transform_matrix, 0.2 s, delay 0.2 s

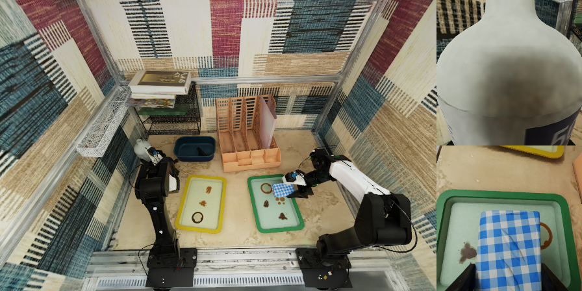R 242 -191 134, 1 68 -74, 99 8 8, 59. L 422 478 157, 57 82 6, 82 -57 2, 66. Camera -160 91 882, 66 3 -75, 1 -100 -3
right matrix: -0.116 0.993 0.006 0.242 0.732 0.081 0.676 -0.191 0.671 0.083 -0.737 0.134; gripper: 0.059
left matrix: -0.050 0.819 0.572 0.422 -0.041 -0.574 0.818 0.478 0.998 0.017 0.062 0.157; gripper: 0.066

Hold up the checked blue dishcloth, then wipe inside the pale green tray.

right matrix: -0.071 0.995 -0.068 0.228 0.743 0.098 0.662 -0.197 0.665 -0.003 -0.747 0.128; gripper: 0.018
left matrix: -0.024 0.826 0.563 0.422 -0.049 -0.564 0.825 0.480 0.998 -0.008 0.054 0.136; gripper: 0.026
